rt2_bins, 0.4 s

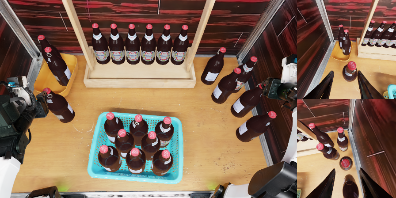R 377 -492 275, 70 -12 -71, -17 -99 0, 57. L 337 356 260, 89 10 -44, 11 -99 1, 56. Camera -7 -12 867, 48 -4 -88, -1 -100 3

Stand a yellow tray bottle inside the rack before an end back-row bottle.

0 128 128 128 128 128 128 101 126 136 125 127 116 74 101
